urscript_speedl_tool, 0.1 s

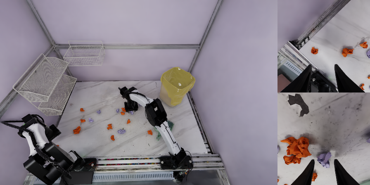R -46 873 509, 0 100 -1, 98 1 18, 46. L -525 777 258, -15 98 13, 65 0 76, 52. Camera 897, 1 78 63, 100 -2 0

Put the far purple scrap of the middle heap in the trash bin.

speedl(in_tool([0.000, 0.000, 0.000, 0.00, 0.00, 0.00]), a=5) # right
rq_move(148) # right
speedl(in_tool([0.000, 0.000, 0.000, 0.00, 0.00, 0.00]), a=5) # left
rq_move(112) # left
